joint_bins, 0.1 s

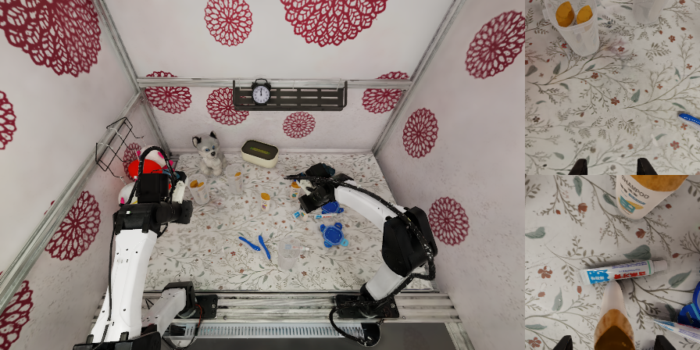R joints 24 99 73 -48 -2 -3, 345 -136 118, 30 16 -94, 48 -88 0, 48. L joints 3 57 67 -66 7 10, 240 302 261, 57 -8 -82, -14 -99 0, 31. Camera -130 53 879, 64 0 -77, 0 -100 0

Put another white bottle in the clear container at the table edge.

128 128 128 128 128 128 119 128 128 128 128 128 128 84
